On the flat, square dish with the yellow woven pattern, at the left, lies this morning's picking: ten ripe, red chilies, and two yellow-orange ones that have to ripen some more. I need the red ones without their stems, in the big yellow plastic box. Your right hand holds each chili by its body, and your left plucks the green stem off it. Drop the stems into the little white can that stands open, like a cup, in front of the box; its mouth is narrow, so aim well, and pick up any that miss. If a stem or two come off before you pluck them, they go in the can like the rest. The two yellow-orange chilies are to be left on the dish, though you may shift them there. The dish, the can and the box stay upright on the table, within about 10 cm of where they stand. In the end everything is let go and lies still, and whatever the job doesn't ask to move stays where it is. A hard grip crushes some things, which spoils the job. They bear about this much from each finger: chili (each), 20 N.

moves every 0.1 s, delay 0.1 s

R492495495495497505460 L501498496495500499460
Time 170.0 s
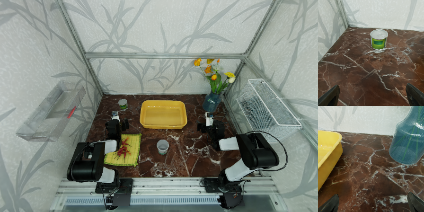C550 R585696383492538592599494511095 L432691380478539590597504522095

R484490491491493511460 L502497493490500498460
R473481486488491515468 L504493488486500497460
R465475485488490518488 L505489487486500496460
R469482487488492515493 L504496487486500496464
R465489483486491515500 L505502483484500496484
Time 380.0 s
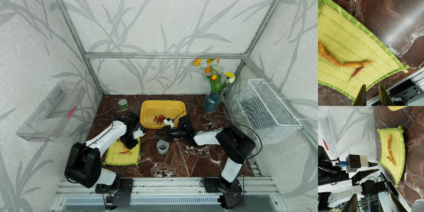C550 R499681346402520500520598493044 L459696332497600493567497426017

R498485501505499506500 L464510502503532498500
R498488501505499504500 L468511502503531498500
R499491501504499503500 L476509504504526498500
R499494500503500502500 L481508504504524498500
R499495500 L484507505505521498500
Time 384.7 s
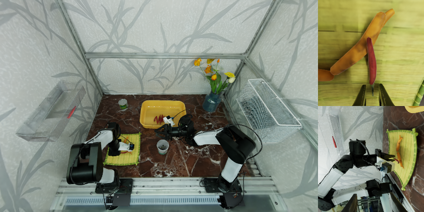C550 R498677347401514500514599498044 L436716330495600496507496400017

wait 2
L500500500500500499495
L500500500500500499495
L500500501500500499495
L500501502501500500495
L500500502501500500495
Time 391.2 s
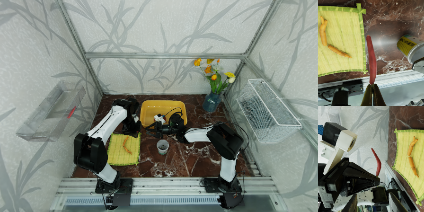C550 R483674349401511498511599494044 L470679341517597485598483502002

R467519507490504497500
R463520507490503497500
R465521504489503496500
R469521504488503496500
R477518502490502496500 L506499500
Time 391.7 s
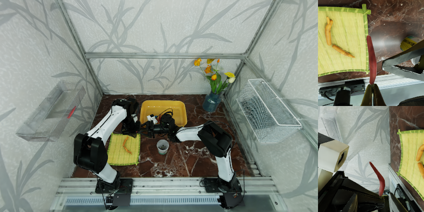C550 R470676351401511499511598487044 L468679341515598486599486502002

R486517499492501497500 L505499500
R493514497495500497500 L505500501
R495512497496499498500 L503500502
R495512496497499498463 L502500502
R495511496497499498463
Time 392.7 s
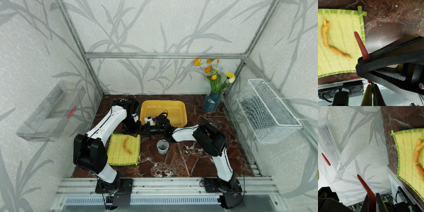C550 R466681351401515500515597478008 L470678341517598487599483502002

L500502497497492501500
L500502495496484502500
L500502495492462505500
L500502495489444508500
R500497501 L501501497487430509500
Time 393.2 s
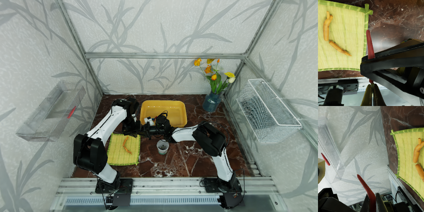C550 R466681351401515500515597479008 L470679341516598487597487521002

R501497501 L501501497486423510500
R501497501 L500501490489441508500
R501497501 L500501483493462505500
R501497501 L499500479496483503500
L496498480498495502500
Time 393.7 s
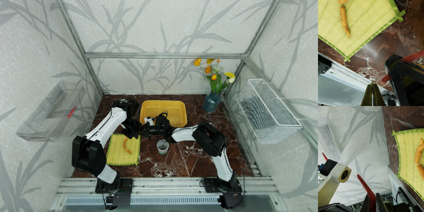C550 R465680351401514501514597480008 L471679338518597487564498577002

R502503500 L495497482499500502500
R503504500 L494496484499504502500
R503504500 L494495486499507502500
R502504500 L493494487498508502500
R502504500 L492493486498510502500
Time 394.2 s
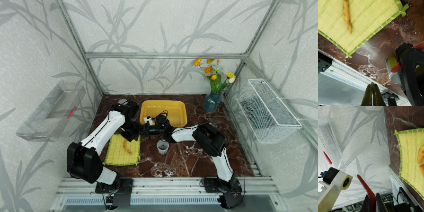C550 R465679351401513500513597480008 L471677335519597489565496576002

R502504500 L492491487499510502500
R502504500 L493491488499509501500
R502503501 L494492491499506502500
R502502500 L494494493499503502500
R502502500 L494495494499502502500
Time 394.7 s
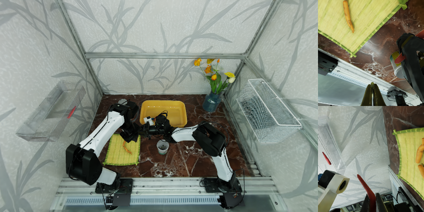C550 R465680351401514500514597479008 L471675333519597487572495570002

L494496494
L494496494
L495496495
L496498497
L497499499
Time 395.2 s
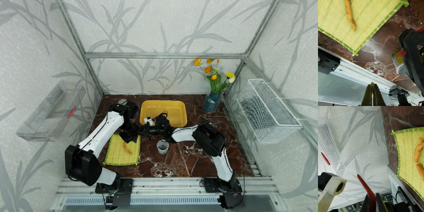C550 R466681351401515500515597479008 L470674331518597486573496568002

R500498500
R500498500
R500498500
R500498500
R500498500
R506498512503500495500
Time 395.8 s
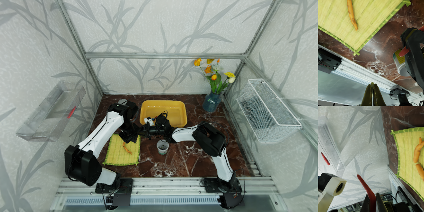C550 R466681351401515500515597479008 L470674331518597486573497568002

R511498524505500490500
R519497534506499487500 L507501502501503501500
R523492541508499488500 L513501504502506501500
R525494536508498488500 L518502505503509502500
R528501530506497487500 L524506507503510502500
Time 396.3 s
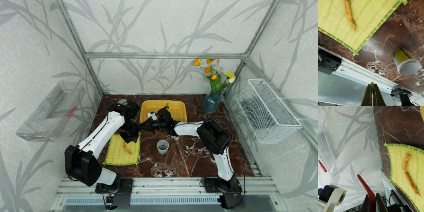C550 R472681362404526503525595483008 L472673331516598487576496565002

R529505526506496486500 L528509509503509503500
R530504524505496486500 L530510511503509503500
R532503524506496486500 L531511512504508502500
R534504524506496487500 L531513512504508502500
R535507522505496487500 L531514511504507502500
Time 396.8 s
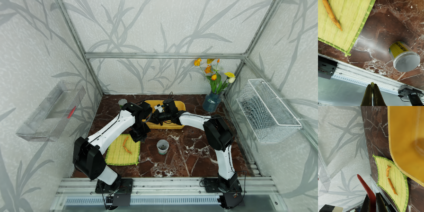C550 R484682375409541505540591490008 L482675332511599487586497552002

R536511521505496486500 L531516511504507502500
R536515520505496486500 L531517510505508502500
R535520519504496486500 L531518509505508502500
R536528519503497485500 L531520509505508502500
R536535519502498484500 L531521510505508502500
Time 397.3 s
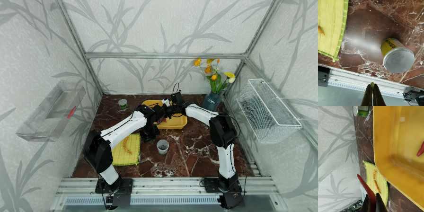C550 R499681385415552508552585499008 L494680333506599490592498539002

R536539519502498484500 L530522510505508502500
R535542517502498483500 L528522509505508501500
R534543517503498484500 L527522508505509501500
R532543516503498484500 L525521507505510501500
R527545512503498485500 L522519507505510502500
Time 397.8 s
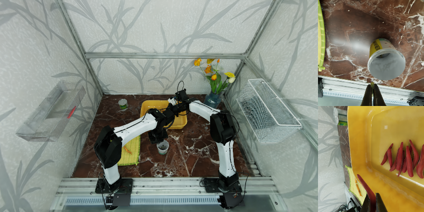C550 R512690392425565511566575503008 L504687335502600494596499527002

R521543510503498486500 L517516506505510501500
R515540507502499487500 L513513506505508501500
R513538505501499489500 L510511506504507501500
R511534503500499491500 L508512505503506502500
R508533501499499491500 L506511504502504501500
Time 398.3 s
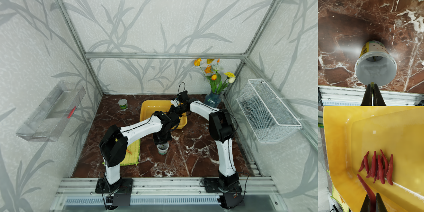C550 R519699396434573514575566509008 L509691335501600498599500517002

R506532499499500491500 L505508504
R505532499499500491500 L505507503
R505532499499500491500 L504507502
R504532498499500491500 L503507502
R502532496499500491500 L503506501
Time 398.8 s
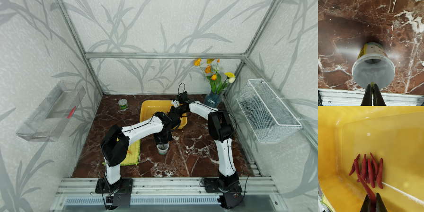C550 R522703398439577517579560511008 L510692336501600500599499515002

R501530495498499492500 L501505501
R500527495497499494518 L500503500499500501528
R500524495497499495518 L499502500499500501528
R500522496497499496511 L499501499500500501516
R499521495497499497500
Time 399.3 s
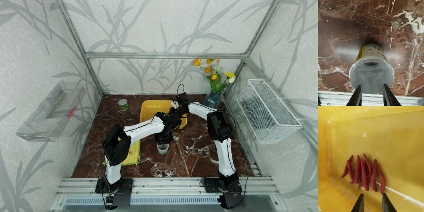C550 R522706398443580519582556511025 L510693336500600500599500514029

R499520495496499497500
R499520495496499497500
R499518495496499497500
R499511496498499498500
R499502498
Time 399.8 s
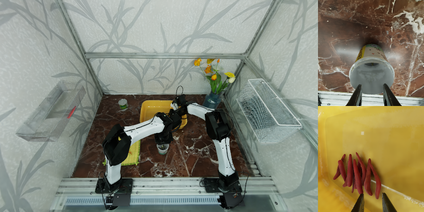C550 R522711397445582516583554511025 L510693336500600500599500514029

R500497500
R500497501
R500497501
R500497501
R500496501
R500496501
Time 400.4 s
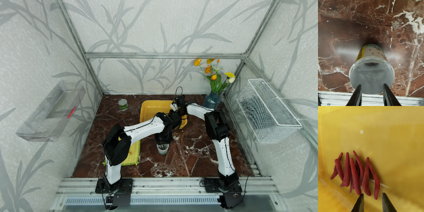C550 R522712396445582515584554511025 L510693336500600500599500514029

R500497502
R500497502
R500496502
R500496502
R504482502500501501515 L499489498499500500510
R509468502500501501515 L499478497499500500510
R515449502501501501508 L497465492500500499506
R519433501 L497456487
R520432501 L493460482
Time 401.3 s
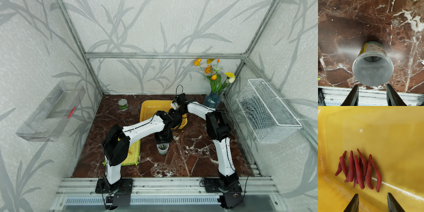C550 R524706396446583514584553510039 L510688335499600499599501513039

R518441499 L492467481
R511466494 L493480487
R506486491496498500500 L496490494
R503496491496499500500 L500494499
R502496494 L502495501
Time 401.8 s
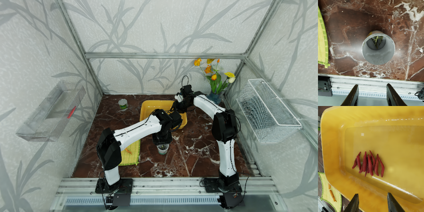C550 R529690398446583517584553511039 L507680330498600499599502513039

R501496497 L503495501
R501496498 L503495502
R500496499 L503496501
R500496499 L502497501
R500496500
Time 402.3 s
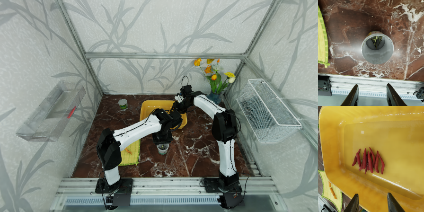C550 R529690396446583515584553510039 L508679330499600500599501513039

R500496500
R500497500
R501497500
R501497500
hold
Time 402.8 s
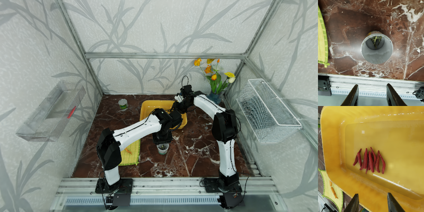C550 R529689396445582515584554510039 L508678330500600500599500514039

hold
hold
R501502500
R500502500
R500502500
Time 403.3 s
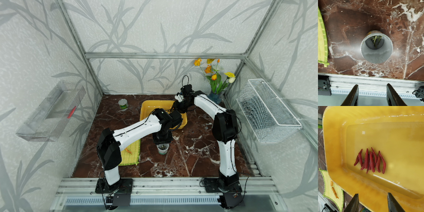C550 R529688396445582516584554511039 L508678330500600500599500514039

R500502500
R500502500
R500502500
hold
R500502500
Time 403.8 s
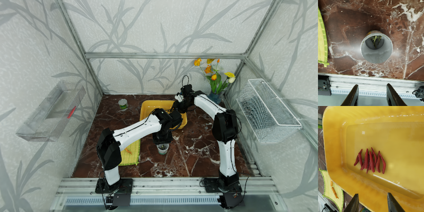C550 R529688396445582516584554511039 L508678330500600500599500514039

R500502500
R500502500
R500502500
R500502500
hold
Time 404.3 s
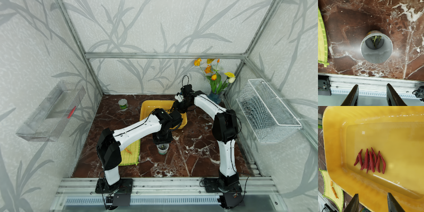C550 R529688396445582516584554511039 L508678330500600500599500514039

done
